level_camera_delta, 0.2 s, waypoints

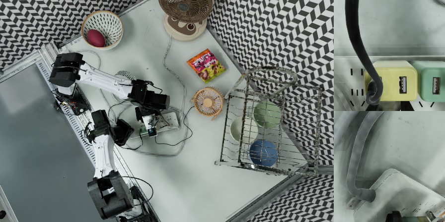R -160 1046 123, 43 88 23, 43 -42 80, 0. L -67 1022 159, 12 92 -38, -97 4 -24, 21. Camera 1089, 0 98 20, 100 0 0

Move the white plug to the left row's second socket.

R499514486491500501500 L497510500501500502489
